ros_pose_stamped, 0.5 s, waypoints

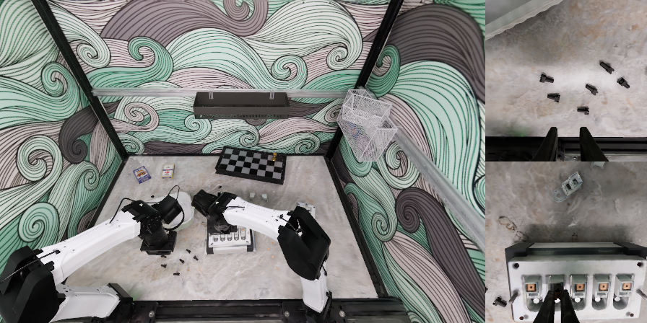R 260 1 94, 28 3 -96, 6 -100 -2, 7. L 169 195 97, -1 1 -100, 0 -100 -1, 22. Camera -123 -65 854, 69 -1 -72, 0 -100 1
right_pose: {position: {x: 0.2596, y: 0.0014, z: 0.0943}, orientation: {x: -0.989, y: -0.028, z: -0.142, w: 0.012}}
right_gripper: {position: 0.0067}
left_pose: {position: {x: 0.1695, y: 0.1952, z: 0.0971}, orientation: {x: -1.000, y: -0.001, z: 0.004, w: 0.003}}
left_gripper: {position: 0.0219}

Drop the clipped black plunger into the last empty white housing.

right_pose: {position: {x: 0.2591, y: 0.0018, z: 0.0869}, orientation: {x: -0.989, y: -0.029, z: -0.144, w: 0.014}}
right_gripper: {position: 0.0000}
left_pose: {position: {x: 0.1696, y: 0.1956, z: 0.0974}, orientation: {x: -1.000, y: -0.002, z: 0.003, w: 0.001}}
left_gripper: {position: 0.0220}
